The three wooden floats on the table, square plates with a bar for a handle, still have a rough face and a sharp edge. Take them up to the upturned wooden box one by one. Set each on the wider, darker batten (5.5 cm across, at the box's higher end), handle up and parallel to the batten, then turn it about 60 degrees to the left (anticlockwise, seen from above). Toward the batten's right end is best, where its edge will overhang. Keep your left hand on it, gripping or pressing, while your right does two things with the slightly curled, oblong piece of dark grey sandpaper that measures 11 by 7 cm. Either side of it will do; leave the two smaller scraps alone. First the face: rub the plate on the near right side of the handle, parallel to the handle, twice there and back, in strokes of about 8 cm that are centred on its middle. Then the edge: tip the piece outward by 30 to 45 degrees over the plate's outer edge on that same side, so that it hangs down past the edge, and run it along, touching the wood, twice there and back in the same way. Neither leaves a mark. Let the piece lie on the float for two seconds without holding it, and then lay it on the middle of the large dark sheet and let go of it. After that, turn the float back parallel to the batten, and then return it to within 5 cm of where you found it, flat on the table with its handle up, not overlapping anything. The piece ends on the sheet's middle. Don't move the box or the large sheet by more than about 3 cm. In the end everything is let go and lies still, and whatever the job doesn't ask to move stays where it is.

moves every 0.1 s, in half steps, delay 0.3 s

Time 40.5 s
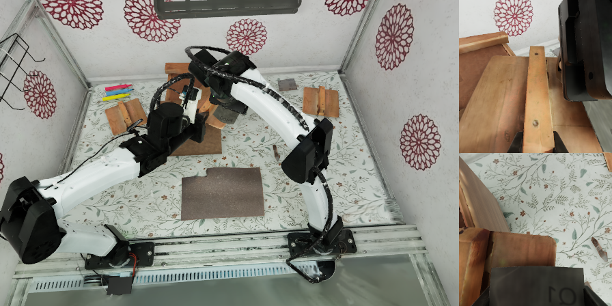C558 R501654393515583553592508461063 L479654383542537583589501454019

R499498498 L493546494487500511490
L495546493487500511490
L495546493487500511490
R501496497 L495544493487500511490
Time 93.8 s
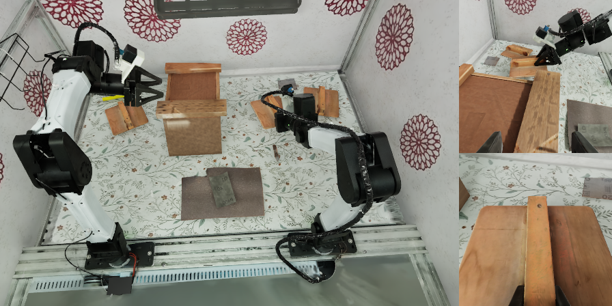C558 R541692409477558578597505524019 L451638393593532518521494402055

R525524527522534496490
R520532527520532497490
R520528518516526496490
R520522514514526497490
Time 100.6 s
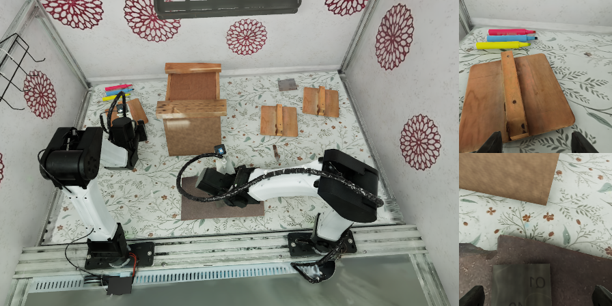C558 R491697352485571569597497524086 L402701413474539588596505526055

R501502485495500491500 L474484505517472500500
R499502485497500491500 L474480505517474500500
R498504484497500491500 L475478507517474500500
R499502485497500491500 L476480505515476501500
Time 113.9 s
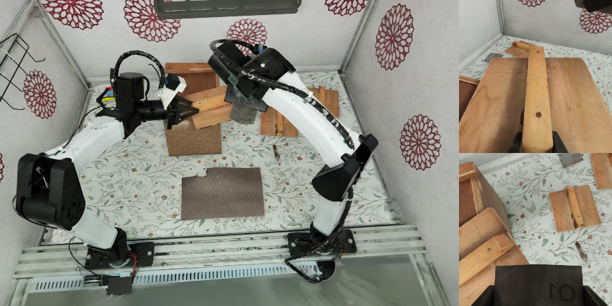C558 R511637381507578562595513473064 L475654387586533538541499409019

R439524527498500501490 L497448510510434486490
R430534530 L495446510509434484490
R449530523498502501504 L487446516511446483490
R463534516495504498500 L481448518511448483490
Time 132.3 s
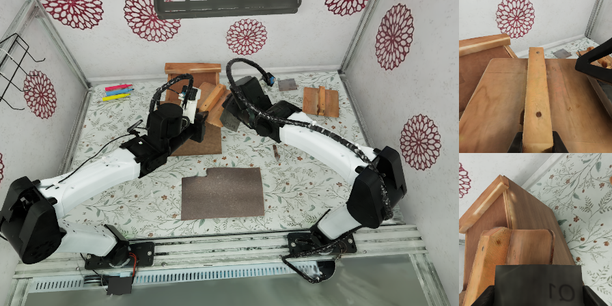C558 R502653388473558577572565476064 L479654384542535584589501455019

R519504495497510497500 L529560462478522510490
R535502519500514496500 L529560462478522510490
R538504535500512494500 L529560462478522510490
R540506545502512493500 L529560462478522510490
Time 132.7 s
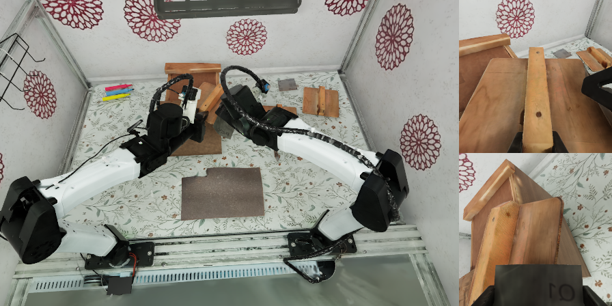C558 R498653383473557577571566476064 L479654384542535584589501455019

R539510554501510491500 L529560462478522510490
R533510554503508490500 L529560462478522510490
R528506554504506492500 L529560462478522510490
R526506552502504493500 L529560462478522510490
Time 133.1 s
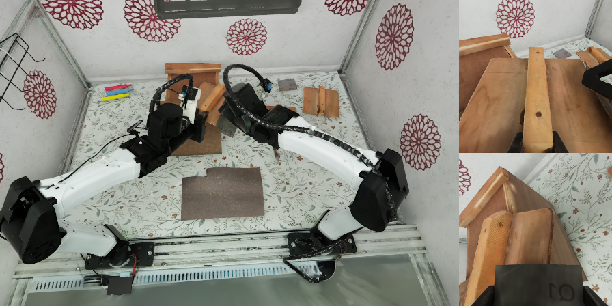C558 R502654387476558578571565473064 L479654384542535584589501455019

R523502551502504493500 L529560462478522510490
R523500551500504496490 L529560462478522510490
R521496550 L529560462478522510490
R521496550501502497504 L529560462479524512490
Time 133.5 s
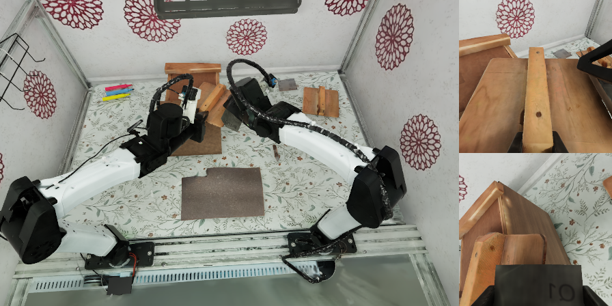C558 R506655392478558579572564473064 L479654384542535584589501455019

R520496548 L529560462479524512490
R519494546 L529560462478524510490
R517494547502500499490 L529560462478522510490
R517494547 L529560462478522510490
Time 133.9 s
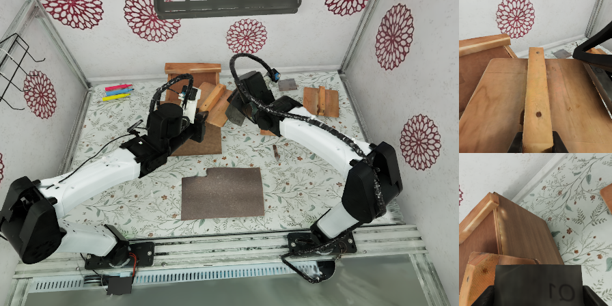C558 R509655398479558579572563472064 L479654384542535584589501455019

R515492546504500499504 L529560462479524512490
R513490542 L529560462479524512490
R500492517502498499500 L529560462479522512490
R487494494499496503490 L529560462478522510490
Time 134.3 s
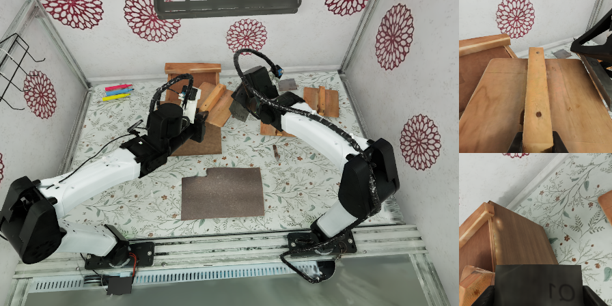C558 R511656402480559578573563472064 L479654384542535584589501455019

R477492466497496503490 L529560462478522510490
R467492440494494507504 L529560462479524512490
R462492427494494507500 L529560462479524512490
R463494424493496505500 L529560462479522512490
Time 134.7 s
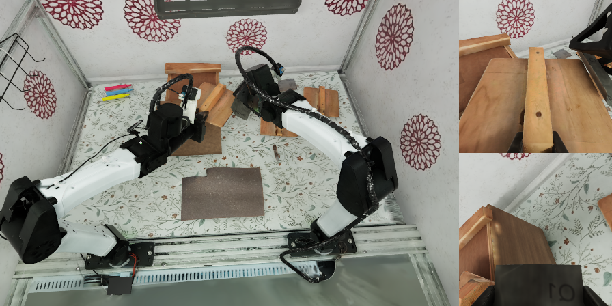C558 R512656403480559578573562472064 L479654384542535584589501455019

R471498434492500503500 L529560462478522510490
R480502441494504500500 L529560462478522510490
R486504444494504500500 L529560462479522512490
R490504444495506498500 L529560462479524512490
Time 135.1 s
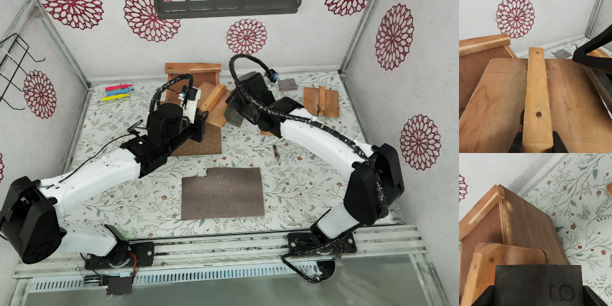C558 R504654392474558577572565476064 L479654384542535584589501455019

R496506455495506498500 L529560462479524512490
R502506465495508498500 L529560462478522510490
R519496495493510488500 L518556468479518512490
R532486516494512479500 L510554475481512513490
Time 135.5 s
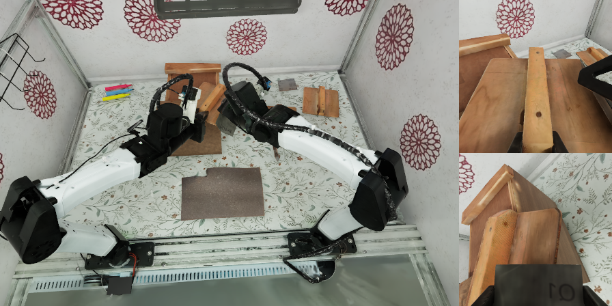C558 R499653384472557577572566477064 L479654384542535584589501455019

R536474529494512472500 L501550480483508513490
R538466539498514471500 L496548484484504514490
R542462538501514474500 L493548486486502514490
R540464534495512468500 L493548486486502514490
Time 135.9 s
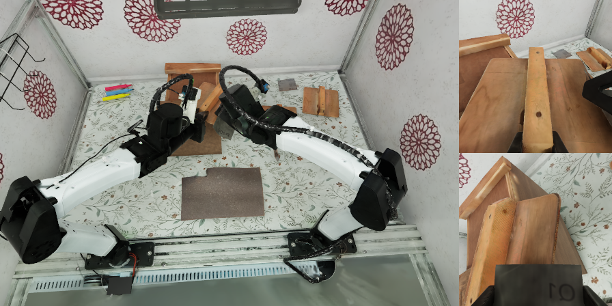C558 R498653383475562575574561474064 L479654384542535584589501455019

R537468531485508461500 L493548486486502514490
R530476529479504454500 L493548486486502514490
R534490522473502450500 L493548486486502514490
R540500509478504457490 L493548486486502514490
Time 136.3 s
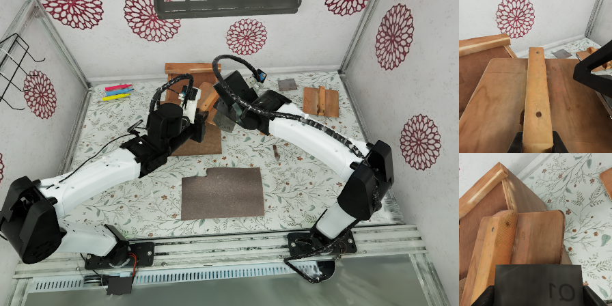C558 R498649388483567572580552471064 L479654384542535584589501455019

R542504504478502459490 L493548486486502514490
R541502502478502459504 L493548486486502514490
R534494511479502461500 L494548485486504514490
R535496508486504469500 L494548485484504514490
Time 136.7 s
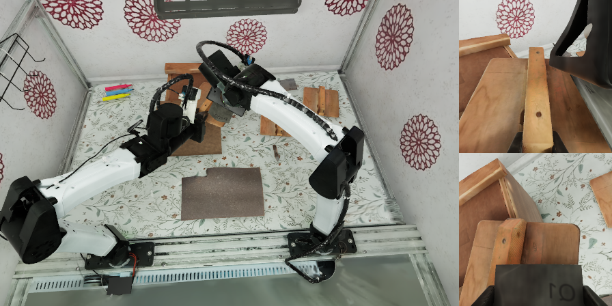C558 R497649391493577563589534468064 L479654384542535584589501455019

R545502500490506474490 L494548485484504514490
R549496495495506481504 L496548484486504514490
R541486502501506487500 L496548484486504514490
R535482508505508490500 L496548484484504514490
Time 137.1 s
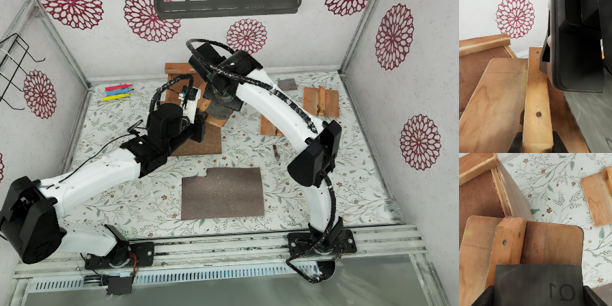C558 R496650392501583556592521468064 L479654384542535584589501455019

R534482511505508492490 L494548485484504514490
R529482510506508493490 L494548485486504514490
R520488508504504494504 L496548484486504514490
R510492503 L496548484484504514490
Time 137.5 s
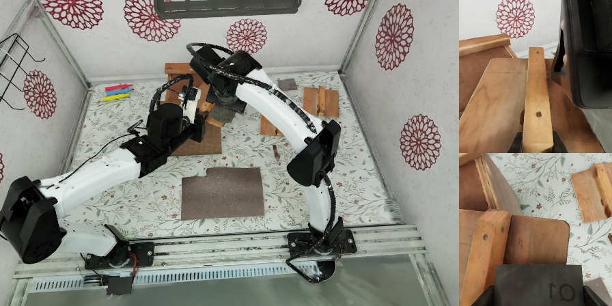C558 R498650391504583555593517467064 L479654384542535584589501455019

R503494501 L496548484484504514490
R500498500500500500490 L496548484486504514490
L496548484484504514490
R498504501500500500504 L494548485484504514490
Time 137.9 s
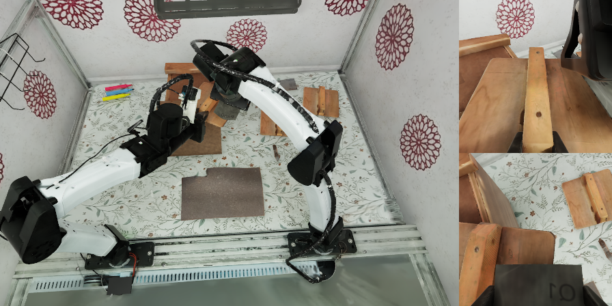C558 R501648392507582557593515466064 L479654384542535584589501455019

L494548485484504514490
L496548484486504514490
R496502501501500502490 L496548484486504514490
R496502501 L496548484484504514490
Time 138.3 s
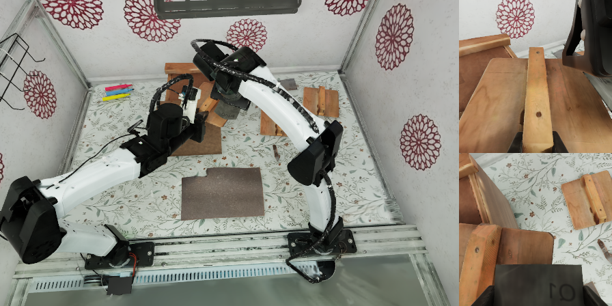C558 R501648392508582557593515465064 L479654384542535584589501455019

R498502501501500502504 L494548485484504514490
R498502501 L494548485484504514490
L496548484486504514490
R498498501501500502490 L496548484486504514490
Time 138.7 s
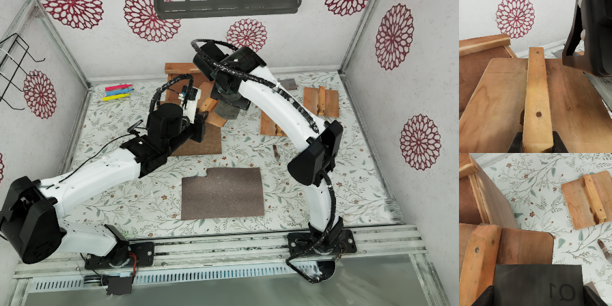C558 R501648392508582557593515465064 L479654384542535584589501455019

L496548484484504514490
R499496498501500502504 L496548484484504514490
L494548485486504514490
L494548485484504514490
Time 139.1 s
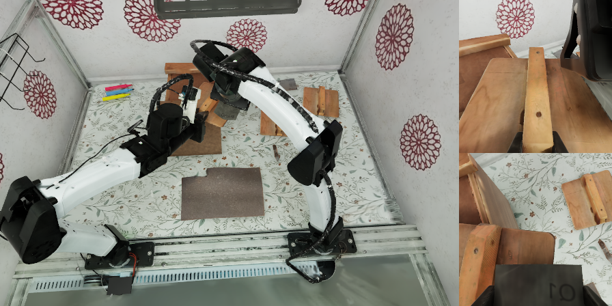C558 R501649392508582557593515465064 L479654384542535584589501455019

R500506500499502496490 L496548484484504514490
R501514502498502494490 L496548484486504514490
R500518504497502491504 L496548484484504514490
R500524506496504489500 L496548484484504514490
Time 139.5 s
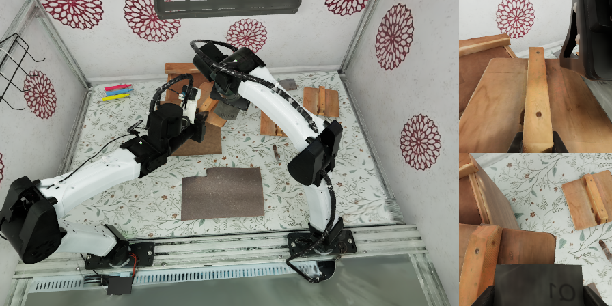C558 R501649393508582557593515465064 L479654384542535584589501455019

R500530506495504487500 L494548485486504514490
R502530506495504487490 L496548484484504514490
R503524503498504488490 L496548484484504514490
R504518500498504490504 L496548484486504514490
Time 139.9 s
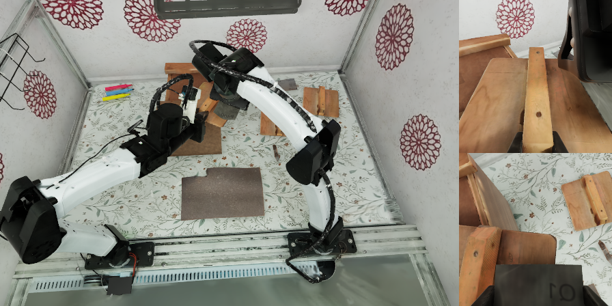C558 R501651394510582556593513465064 L479654384542535584589501455019

R504516499497504491500 L496548484486504514490
R502516499497504492500 L496548484484504514490
R501516497497502492490 L494548485484504514490
R499514498497502492490 L494548485486504514490
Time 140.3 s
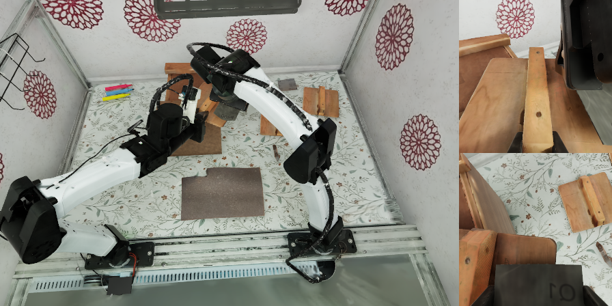C558 R501652394512582556593511464064 L479654384542535584589501455019

R499512498498502494504 L496548484486504514490
R499512498496502495500 L496548484484504514490
R499506498 L496548484484504514490
R501498497499500498490 L494548485484504514490
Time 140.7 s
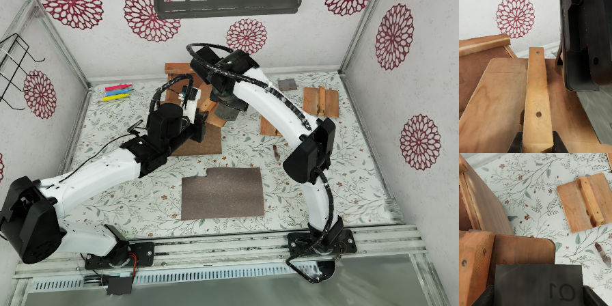C558 R501653394514582556593509463064 L479654384542535584589501455019

R501496497 L496548484486504514490
R501496497500500500504 L496548484486504514490
R500496500 L496548484484504514490
L494548485484504514490
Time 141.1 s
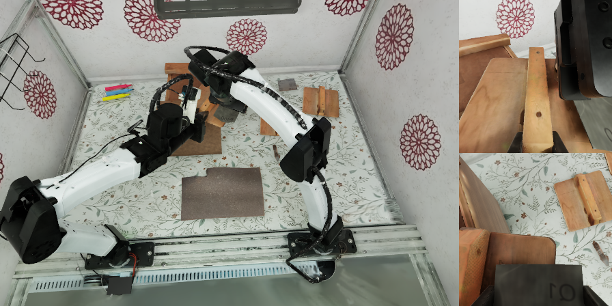C558 R501655394516582554593507463064 L479654384542535584589501455019

R500498500501500502490 L494548485486504514490
L496548484484504514490
R500504500500500500504 L496548484484504514490
L496548484486504514490
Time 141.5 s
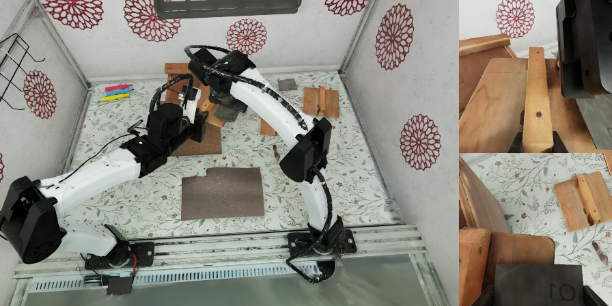C558 R501654394516582555592507463064 L479654384542535584589501455019

L496548484486504514490
R500502500500500500490 L496548484484504514490
L494548485484504514490
R499496503501500502504 L494548485486504514490
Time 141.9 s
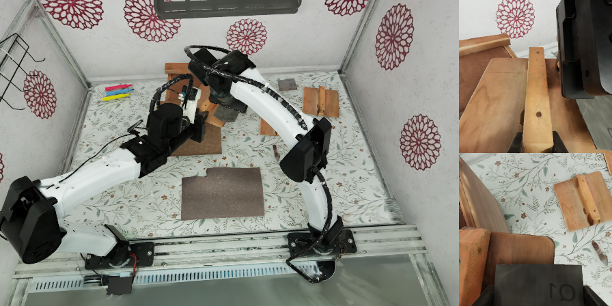C558 R501654394516582554593507463064 L479654384542535584589501455019

R499496503 L496548484486504514490
L496548484484504514490
R498496501501500502490 L496548484484504514490
R498496501 L496548484484504514490
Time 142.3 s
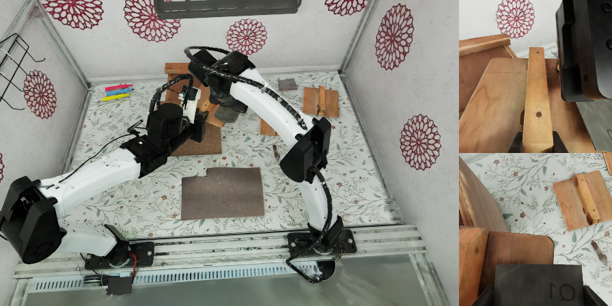C558 R501654394516583554593506463064 L479654384542535584589501455019

R498496501501500502514 L496546484486504514490
R498498501501500502514 L494548485484504514490
R498496501501500502510 L496548484484504514490
L496548484486504514490
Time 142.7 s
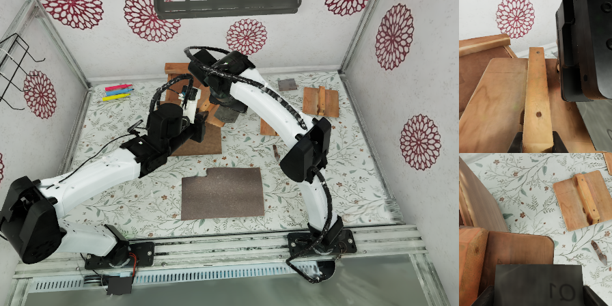C558 R501654394516583554593506463066 L479654384542535584589501455019

L496548484486504514490
L494548485484504514490
L494548485484504514490
L496548484486504514490
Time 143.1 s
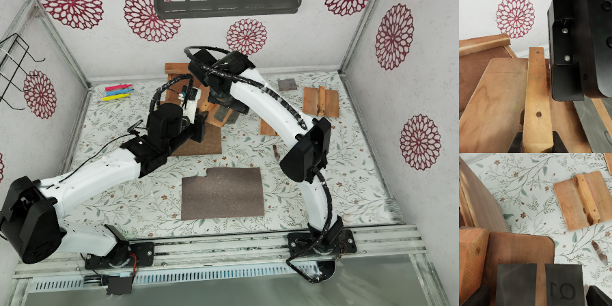C558 R501654394516582554592507463076 L479654384542535584589501455019

L496548484484504514490
L496548484484504514490
L496548484484504514490
L496548484486504514490
L494546485486504514490
L494548485484504514490
L496548484484504514490
L496548484486504514490
L496548484486504514490
L494548485484504514490
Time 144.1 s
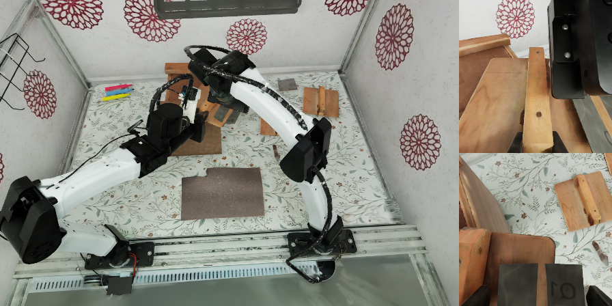C558 R501654394516582555592507463076 L479654384542535584589501455019

L494548485484504514490
L496548484486504514490
L496546484486504514490
L496548484484504514490
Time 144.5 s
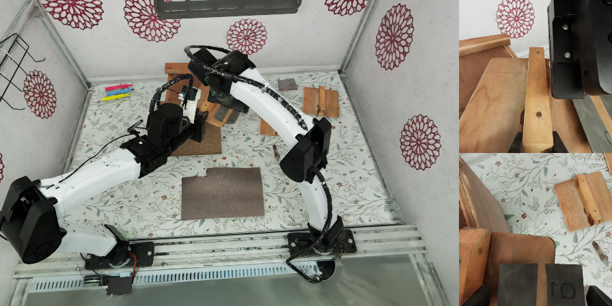C558 R501654394516582555592507463076 L479654384542535584589501455019

L494548485484504514490
L494548485484504514490
L496548484486504514490
L496548484484504514490
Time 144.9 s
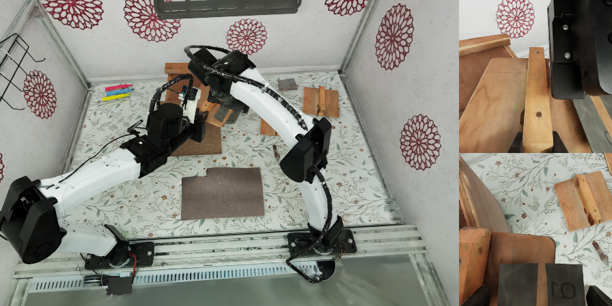C558 R501654394515582555592507463076 L479654384542535584589501455019

L496546484486504514490
L494548485484504514490
L496548484484504514490
L496548484484504514490
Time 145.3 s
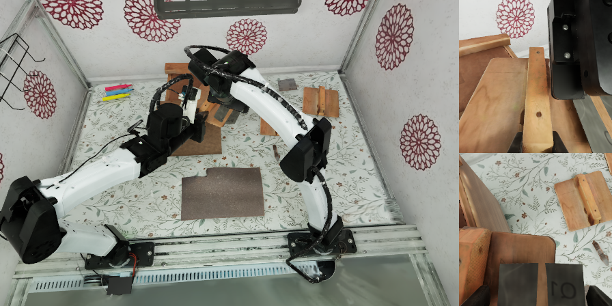C558 R501654394515582555592507463076 L479654384542535584589501455019

L496548484486504514490
L494548485486504514490
L496548484484504514490
L496548484484504514490
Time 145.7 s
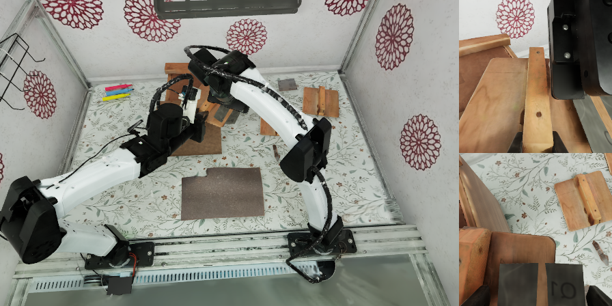C558 R501654394515582555592507463076 L479654384542535584589501455019

R502506499 L496548482484504514490
R500512500 L496546484486504514490
R500512500500500500481 L494546485486504514490
R500510500502500499481 L494546485486504514490
R499502503503500501489 L496548484484504514490
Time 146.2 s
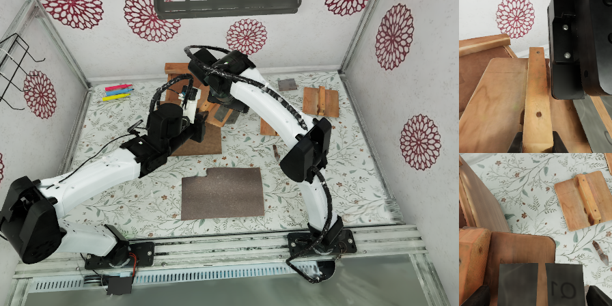C558 R501654394516583554592507463076 L479654384542535584589501455019

R499500503503500501493 L496548484484504514490
R501500502503500501493 L496546484486504514490
R501500502503500501493 L496546484486504514490
R507476495504492500490 L496548484484504514490
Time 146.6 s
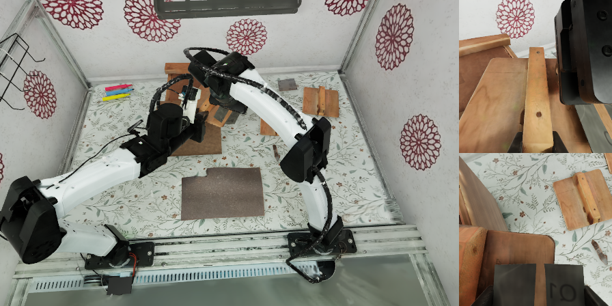C558 R501655394516583554593506463064 L479654384542535584589501455019

R513450489504484499490 L494548485484504514490
R532446471506478498504 L494548485486504514490
R547446455506474498500 L496546484486504514490
R559464440506472498500 L496548484484504514490
R552480445508472499490 L496548484484504514490
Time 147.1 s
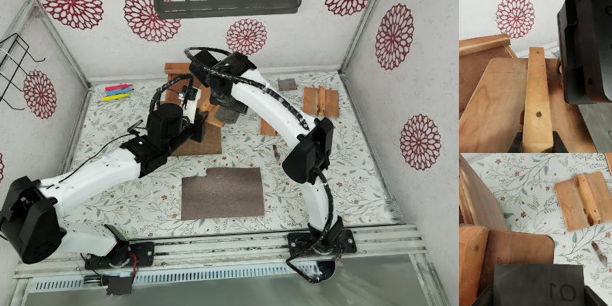C558 R502653393514582555594506467064 L479654384542535584589501455019

R541506451506474500490 L496546484486504514490
R531524457506474500504 L496546484486504514490
R521534458506474500500 L494548485486504514490
R516536456507474502500 L494548485484504514490
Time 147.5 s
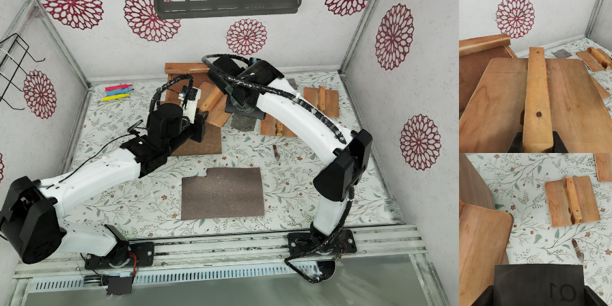C558 R513650380510581558597504478064 L479654384542535584589501455019

R506536457510474503490 L496548484484504514490
R496538455510474503490 L496548484484504514490
R486544456510474503504 L496548484486504514490
R481548460508476504500 L496548484486504514490
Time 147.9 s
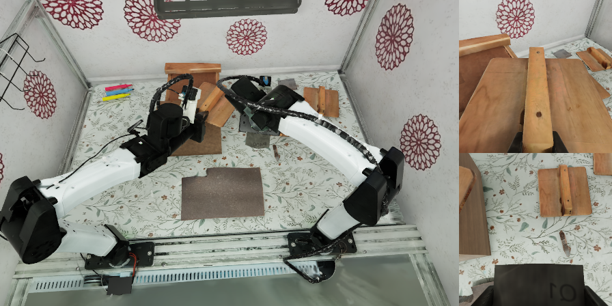C558 R520659371506581559599502487064 L479654384542535584589501455019

R474550463508478504500 L494548485486504514490
R466550466508480504490 L494546485484504514490
R455550470510480503490 L496548484484504514490
R450550474510484503504 L496548484484504514490
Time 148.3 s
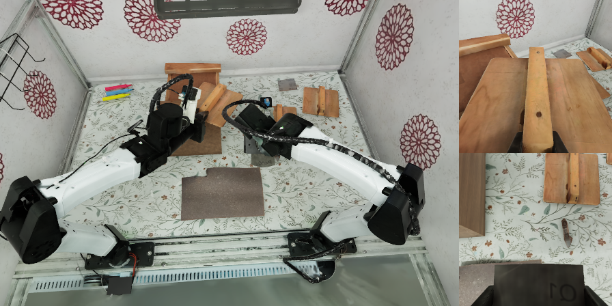C558 R520668362499580560600502499064 L479654384542535584589501455019

R444546482510486503500 L496548484486504514490
R442544487510490503500 L496548484486504514490
R438548495510492503490 L496546484486504514490
R435552496509492501490 L494548485484504514490
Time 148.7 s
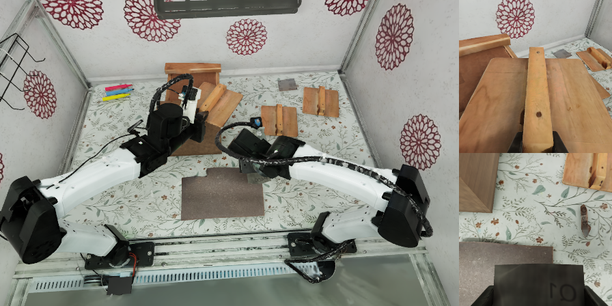C558 R514678355492580560599501511064 L479654384542535584589501455019

R432552500509494501504 L494548485484504514490
R429548503510494503500 L496548484486504514490
R429550505510494503500 L496548484486504514490
R432550506510494503490 L496546484486504514490
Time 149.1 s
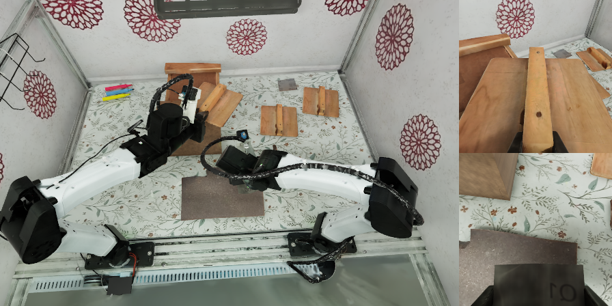C558 R505687352489579560598500518064 L479654384542535584589501455019

R452532509510496503490 L494548485484504514490
R459532509508498504504 L494548485486504514490
R463528509508498504500 L496548484484504514490
R464536507506496500500 L496546484484504514490
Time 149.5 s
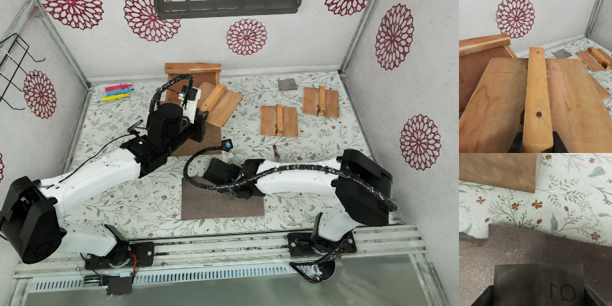C558 R495696351486579560597500523064 L479654384542535584589501455019

R474530505506498498490 L496548484484504514490
R481524507506498500490 L496548484486504514490
R486522507506498500504 L496548484486504514490
R488526507506498498500 L496548484484504514490
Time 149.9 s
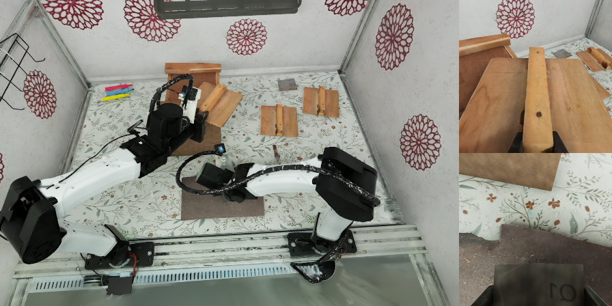C558 R490701351484578561597501524064 L479654384542535584589501455019

R491528505505498496500 L494548485484504514490
R493526505507498495490 L494546485486504514490
R493524505507498495490 L496548482486504514490
R493524505505498496504 L496548484484504514490
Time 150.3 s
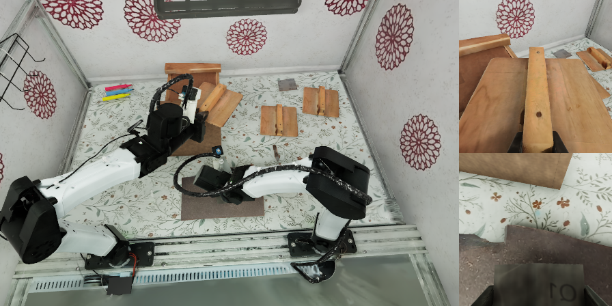C558 R488704352483577561597502525064 L479654384542535584589501455019

R493522505505498496500 L496548484484504514490
R497516503505498496500 L494548485486504514490
R499512503504498494490 L494548485484504514490
R499510503504498494490 L496548484484504514490
